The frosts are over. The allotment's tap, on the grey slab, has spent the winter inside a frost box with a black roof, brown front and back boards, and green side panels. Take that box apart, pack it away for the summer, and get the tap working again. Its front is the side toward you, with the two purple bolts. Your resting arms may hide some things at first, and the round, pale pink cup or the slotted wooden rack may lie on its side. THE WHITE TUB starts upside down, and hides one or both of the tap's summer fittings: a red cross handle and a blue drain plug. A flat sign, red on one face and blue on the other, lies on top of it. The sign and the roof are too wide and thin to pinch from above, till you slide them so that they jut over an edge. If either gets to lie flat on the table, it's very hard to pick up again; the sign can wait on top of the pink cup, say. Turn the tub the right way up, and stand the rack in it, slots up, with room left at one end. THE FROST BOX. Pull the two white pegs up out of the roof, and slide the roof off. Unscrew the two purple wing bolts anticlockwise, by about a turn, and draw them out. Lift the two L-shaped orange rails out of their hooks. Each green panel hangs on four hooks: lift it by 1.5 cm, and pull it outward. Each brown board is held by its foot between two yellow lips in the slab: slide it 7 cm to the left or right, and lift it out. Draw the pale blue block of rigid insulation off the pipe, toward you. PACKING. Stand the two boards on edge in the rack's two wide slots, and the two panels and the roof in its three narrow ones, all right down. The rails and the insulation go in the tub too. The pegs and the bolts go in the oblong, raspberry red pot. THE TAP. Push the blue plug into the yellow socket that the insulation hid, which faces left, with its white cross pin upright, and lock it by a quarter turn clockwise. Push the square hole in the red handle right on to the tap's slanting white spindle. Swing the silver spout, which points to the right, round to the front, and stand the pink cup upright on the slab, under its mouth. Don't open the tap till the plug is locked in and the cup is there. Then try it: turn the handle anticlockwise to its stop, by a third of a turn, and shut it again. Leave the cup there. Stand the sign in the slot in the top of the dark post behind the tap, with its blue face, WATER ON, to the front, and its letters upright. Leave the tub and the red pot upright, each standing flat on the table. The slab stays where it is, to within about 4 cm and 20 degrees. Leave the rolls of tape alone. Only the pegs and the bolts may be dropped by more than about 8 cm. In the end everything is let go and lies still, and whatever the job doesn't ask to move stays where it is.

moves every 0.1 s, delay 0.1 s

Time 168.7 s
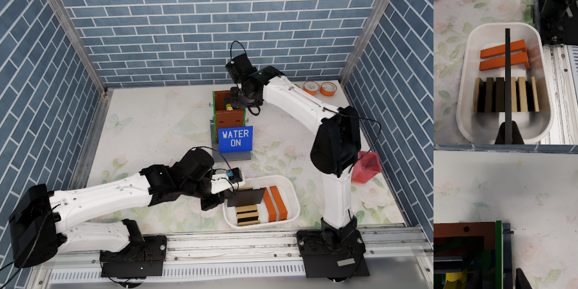C556 R522663408496582557600501505031 L511674321574567508511500401005

R500503500
R500503500
R500502500
hold
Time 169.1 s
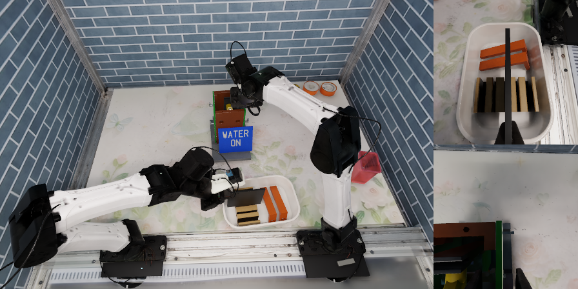C556 R523663408496582557600501505031 L511674321574567508511500401005

hold
R499501500500500500469 L501502501
R499501500500500500469 L502504501500499499497
R500501500500500500490 L501507500
L500509500
